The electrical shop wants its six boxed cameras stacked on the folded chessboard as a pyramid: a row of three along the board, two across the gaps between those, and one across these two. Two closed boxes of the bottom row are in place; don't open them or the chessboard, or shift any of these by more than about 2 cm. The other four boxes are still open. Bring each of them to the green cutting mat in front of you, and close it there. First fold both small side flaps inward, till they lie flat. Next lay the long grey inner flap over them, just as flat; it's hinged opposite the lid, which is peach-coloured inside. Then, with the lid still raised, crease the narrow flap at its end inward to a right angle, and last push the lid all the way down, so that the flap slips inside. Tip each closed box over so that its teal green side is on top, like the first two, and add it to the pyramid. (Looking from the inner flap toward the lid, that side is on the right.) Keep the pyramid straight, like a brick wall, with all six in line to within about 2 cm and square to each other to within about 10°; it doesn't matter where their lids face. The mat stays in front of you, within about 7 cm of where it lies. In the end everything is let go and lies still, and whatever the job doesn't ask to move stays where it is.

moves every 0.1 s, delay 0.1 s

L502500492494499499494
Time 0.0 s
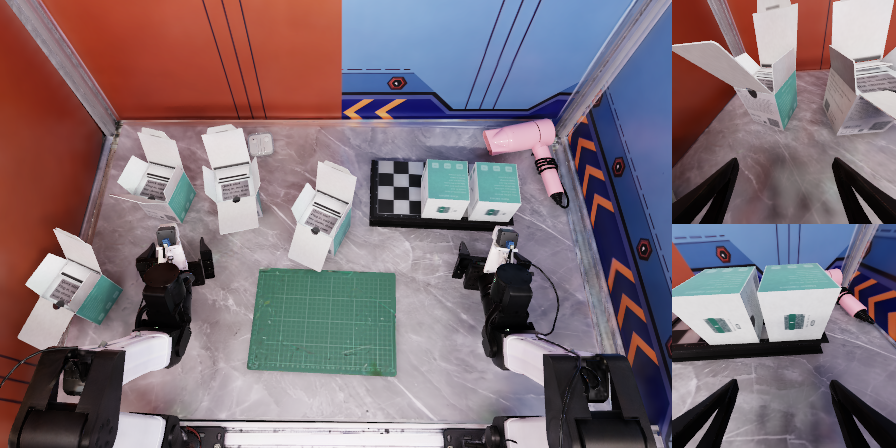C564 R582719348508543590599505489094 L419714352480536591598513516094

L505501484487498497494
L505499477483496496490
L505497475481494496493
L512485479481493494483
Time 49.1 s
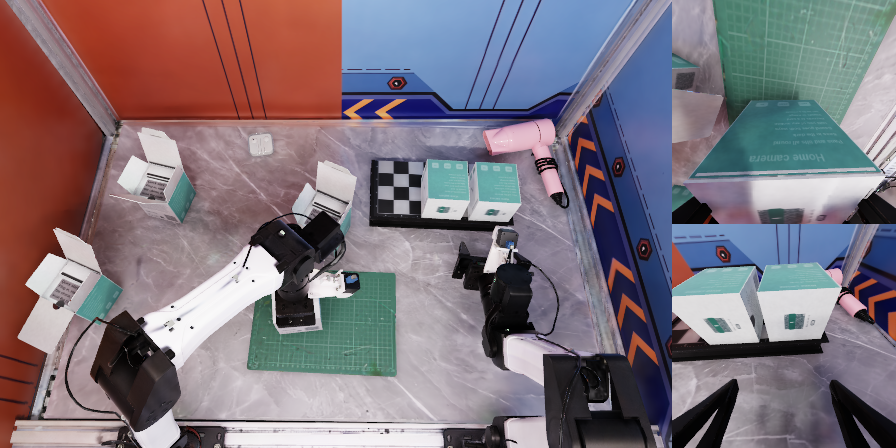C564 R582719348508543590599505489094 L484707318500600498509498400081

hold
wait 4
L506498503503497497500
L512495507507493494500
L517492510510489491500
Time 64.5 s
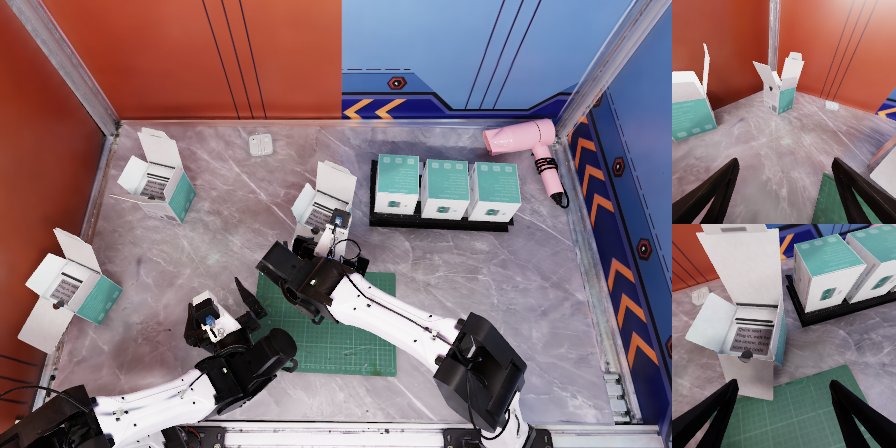C564 R500704344519568571594509466094 L441704321454514588587488548093

R484502500493504493500 L479502499497496501500
R482502502494503495500 L479503499497496502500
R485504500494503495500 L482504499497497502500
R495507495495502493500 L488505500497499502500
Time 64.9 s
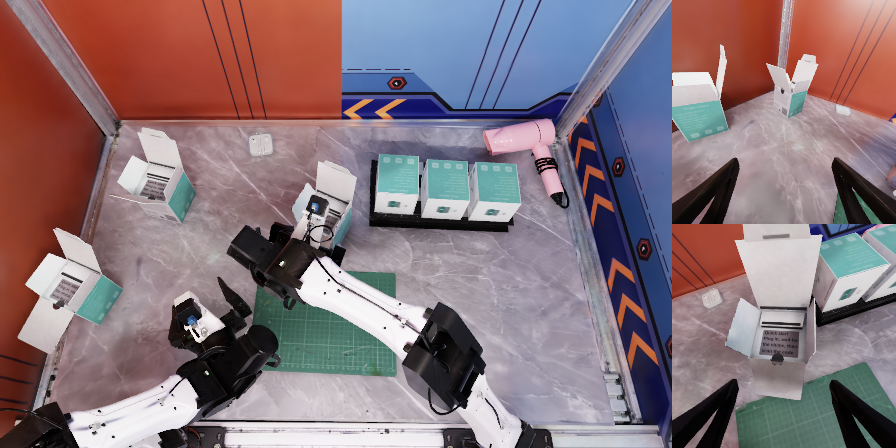C564 R491702348520570568592510463094 L435703321450515585585488552093

R502511497496502493500 L489504500497499502500
R506515499496502493500 L489503500498498501500
R505515503497502494500 L488503500498498501500
R504514506498503495500 L489503500498498501500
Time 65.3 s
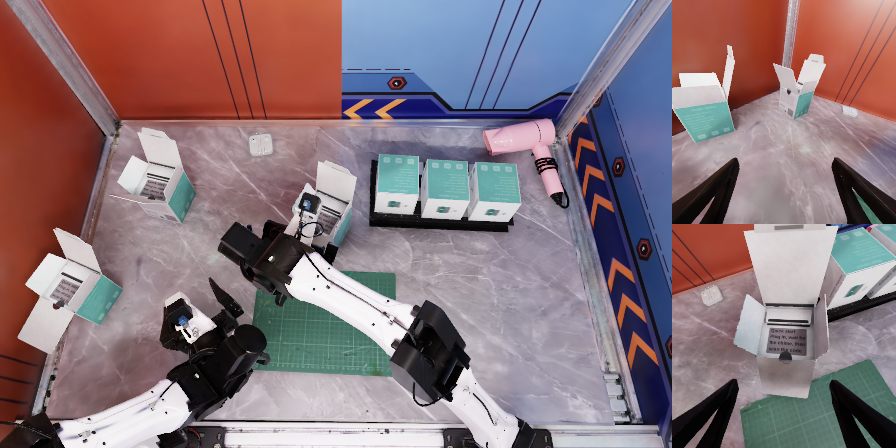C564 R489704349521571567592508462094 L431703320448515584584487553093

R505513505498503495500 L490504500497499501500
R506511506498503496500 L491503500497499501500
R507511506498503496500 L491504500497499501500
R508511507498503496500 L491504500498498502500
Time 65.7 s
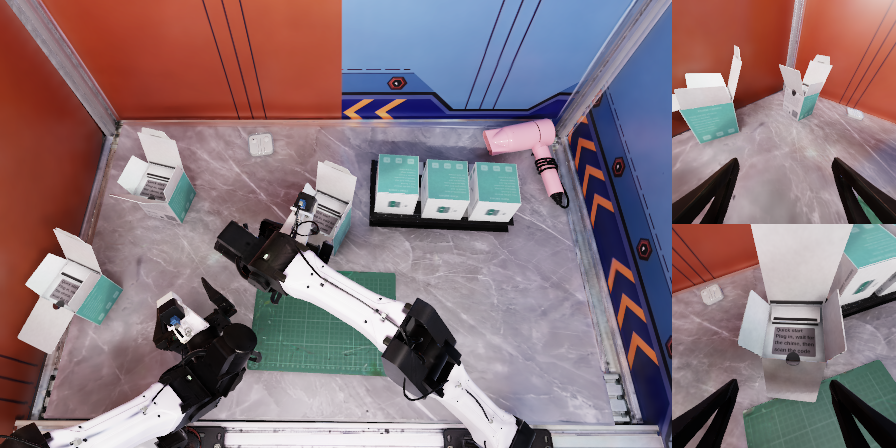C564 R488706351521571567592508462094 L428703320447516583583487555093

R508511505498503495500 L494505500498499502500
R508510502498502495500 L497504501
R509509500498502495500 L499503501
R509507499498502495500 L499503501
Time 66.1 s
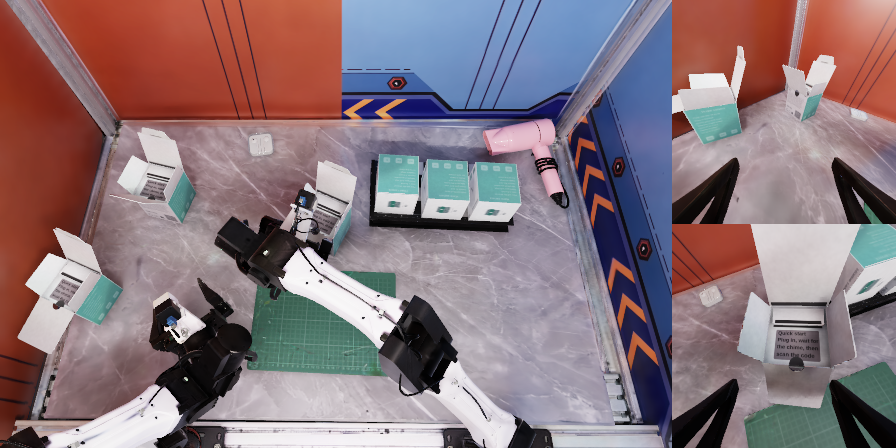C564 R487707352522571567592509461094 L427703320446516583582487555093

R509507499498502495500 L498504501
R509507499498502495500 L498504501
R508506499498501496500 L499504500
R507504500499501497500 L500503500
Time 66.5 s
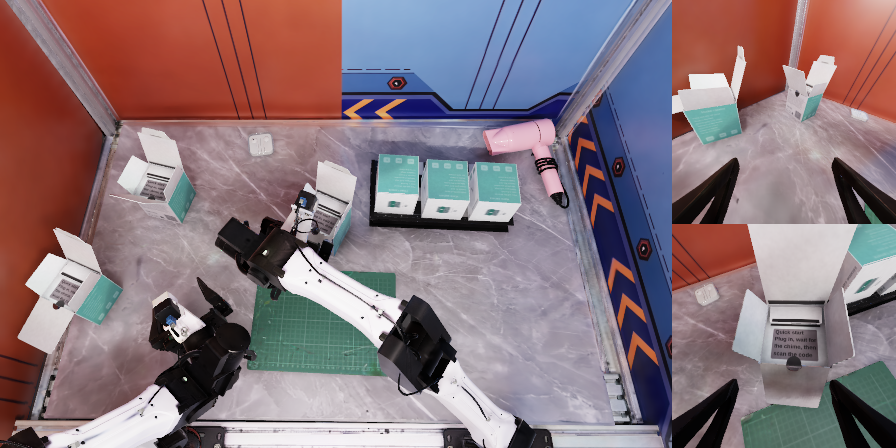C564 R489708351524572565591506460094 L427704320446516583582488556093

R505501501 L500502500
R503500500
hold
hold
